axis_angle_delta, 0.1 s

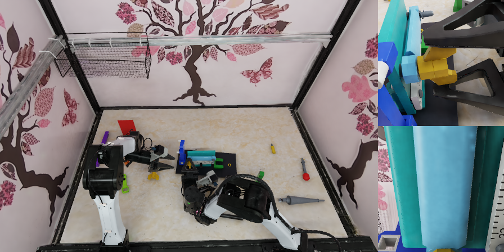R 326 54 88, 100 2 2, 2 -1 -100, 60. L 338 133 87, -7 -94 -34, -99 11 -12, 35. Camera -126 64 894, 64 -1 -77, -3 -100 0

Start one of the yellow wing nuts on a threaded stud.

right position: -0.1 -0.1 -0.1; rotation: -0.91 0.41 0.00 0.6; gripper: 6.0
left position: 0.1 0.2 0.1; rotation: 0.93 -0.31 0.19 0.8; gripper: 3.5
